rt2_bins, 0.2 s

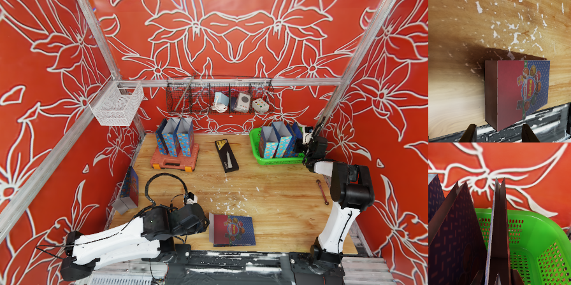R 566 -333 146, 96 11 -27, 12 -99 2, 24. L 90 152 132, 35 -43 -83, 7 -87 48, 38. Camera -151 72 881, 67 6 -74, 7 -100 -2

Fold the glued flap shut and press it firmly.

0 128 128 127 128 128 128 201 128 128 128 128 128 128 152
